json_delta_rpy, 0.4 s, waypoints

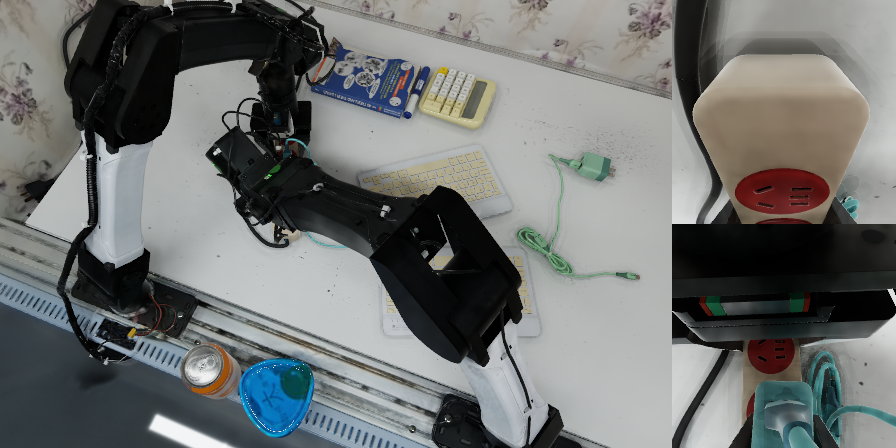R 276 143 55, 63 19 -75, 32 -95 3, 33. L 338 175 28, -18 -9 -98, 38 -93 2, 46. Camera -82 -77 722, 41 15 -90, 35 -94 0

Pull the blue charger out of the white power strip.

{"right": {"position": {"x": 3.2, "y": 3.2, "z": 4.3}, "rotation": {"roll": 0.9, "pitch": -0.2, "yaw": -0.1}, "grip": 0.00}, "left": {"position": {"x": 2.3, "y": 5.9, "z": -11.0}, "rotation": {"roll": 2.0, "pitch": -0.2, "yaw": -0.4}, "grip": 0.00}}
